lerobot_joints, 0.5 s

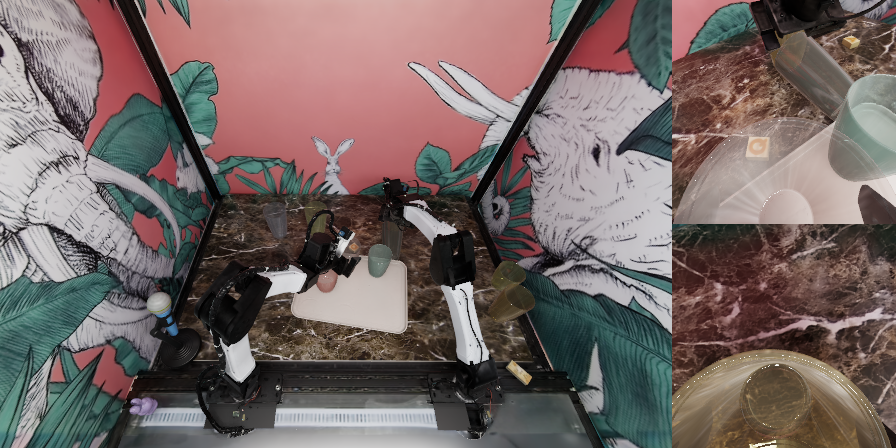R joints 17 143 126 -47 19 31, 577 -191 56, 48 -20 -85, -33 -94 4, 88. L joints -33 102 50 23 9 6, 387 14 106, 62 -62 -48, -71 -71 1, 89. Camera -127 64 882, 63 -1 -77, 0 -100 1
{"right_j1.pos": 17.1, "right_j2.pos": 142.9, "right_j3.pos": 126.5, "right_j4.pos": -47.1, "right_j5.pos": 18.8, "right_j6.pos": 30.6, "right_grip.pos": 97, "left_j1.pos": -33.2, "left_j2.pos": 101.7, "left_j3.pos": 50.2, "left_j4.pos": 23.0, "left_j5.pos": 9.5, "left_j6.pos": 6.0, "left_grip.pos": 99}

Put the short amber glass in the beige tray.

{"right_j1.pos": 16.7, "right_j2.pos": 144.3, "right_j3.pos": 128.8, "right_j4.pos": -47.3, "right_j5.pos": 16.8, "right_j6.pos": 30.3, "right_grip.pos": 82, "left_j1.pos": -31.3, "left_j2.pos": 92.4, "left_j3.pos": 43.9, "left_j4.pos": 18.4, "left_j5.pos": 11.3, "left_j6.pos": 7.4, "left_grip.pos": 100}
